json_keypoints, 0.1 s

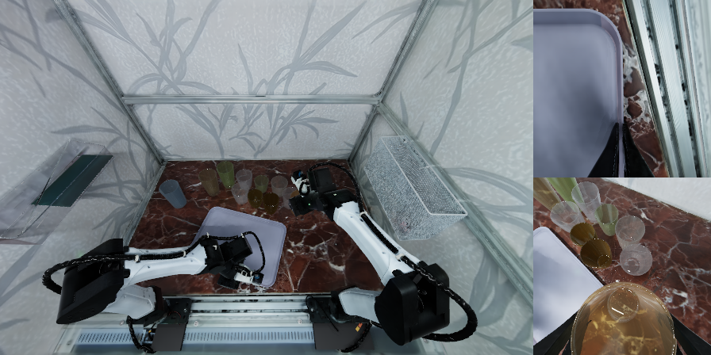R 340 -192 184, 52 27 -81, 47 -88 0, 82. L 99 39 28, -10 -26 -96, -96 29 2, 4. Camera -48 -59 799, 64 0 -77, 0 -100 0
{"right": {"points": [278.7, -224.7, 281.5, 316.7, -146.8, 184.0, 364.3, -237.1, 183.9]}, "left": {"points": [110.7, 69.5, 143.0, 87.4, 42.0, 27.9, 110.2, 35.2, 27.4]}}

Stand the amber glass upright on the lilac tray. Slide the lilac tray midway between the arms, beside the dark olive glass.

{"right": {"points": [278.7, -224.7, 281.5, 319.8, -152.8, 184.0, 361.1, -231.2, 183.9]}, "left": {"points": [105.9, 28.4, 146.0, 88.9, -5.1, 31.6, 108.6, -8.9, 31.5]}}
